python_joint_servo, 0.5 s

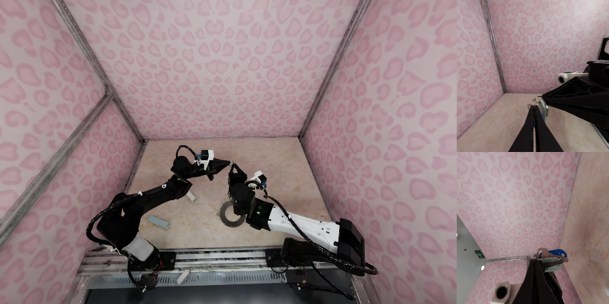R joints 61 69 48 16 56 97, 290 -72 315, 99 9 -5, -6 5 -100, 1. L joints -32 95 55 54 50 -6, 314 -42 308, 14 -98 14, -99 -15 -8, 2. Camera -101 -45 888, 63 0 -77, -2 -100 -1
right.servo_j([1.069, 1.200, 0.837, 0.279, 0.980, 1.692])
right.gripper.move(0.001)
left.servo_j([-0.556, 1.654, 0.956, 0.935, 0.865, -0.098])
left.gripper.move(0.002)

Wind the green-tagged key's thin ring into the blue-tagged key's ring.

right.servo_j([1.070, 1.206, 0.836, 0.273, 0.990, 1.704])
right.gripper.move(0.000)
left.servo_j([-0.554, 1.655, 0.959, 0.959, 0.876, -0.101])
left.gripper.move(0.000)
